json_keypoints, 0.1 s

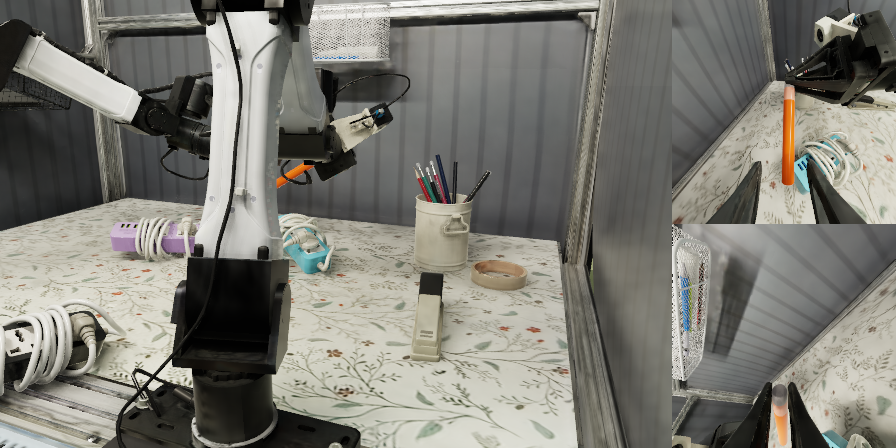R 535 -185 193, 97 16 -17, -6 -52 -85, 14. L 519 -62 162, 29 -91 -30, -96 -29 -3, 44. Camera -300 -512 298, 90 35 -26, 36 -93 0
{"right": {"points": [418.1, -203.7, 212.8, 535.9, -176.1, 207.2, 533.8, -193.6, 178.4]}, "left": {"points": [484.4, 46.8, 198.7, 488.3, -71.7, 161.4, 549.9, -52.8, 163.5]}}

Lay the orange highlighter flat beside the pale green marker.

{"right": {"points": [418.1, -203.7, 212.7, 535.8, -177.4, 205.0, 534.0, -192.3, 180.6]}, "left": {"points": [491.7, 20.1, 190.3, 492.6, -99.2, 155.0, 555.4, -81.7, 157.9]}}
